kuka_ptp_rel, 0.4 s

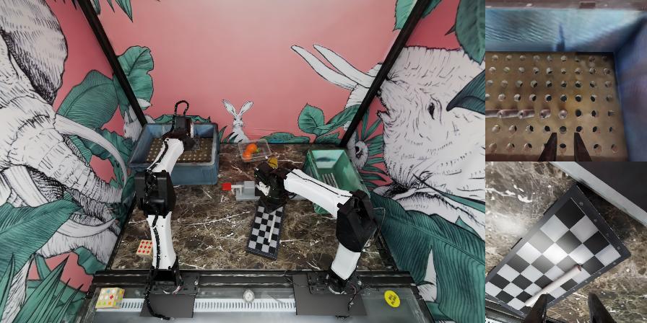R joints 41 104 84 -69 0 10, 257 -81 116, 0 2 -100, 49 -87 -2, 38. L joints 0 124 113 -38 -3 -2, 578 292 173, 65 2 -76, 3 -100 1, 17. Camera -120 43 879, 64 0 -77, 0 -100 0

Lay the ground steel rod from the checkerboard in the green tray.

R: PTP_REL {A1 9.73, A2 -6.60, A3 -8.31, A4 1.67, A5 3.35, A6 34.16}
R: GRIP(43.7)
L: PTP_REL {A1 0.01, A2 0.45, A3 -0.63, A4 1.13, A5 0.04, A6 0.04}
L: GRIP(17.8)
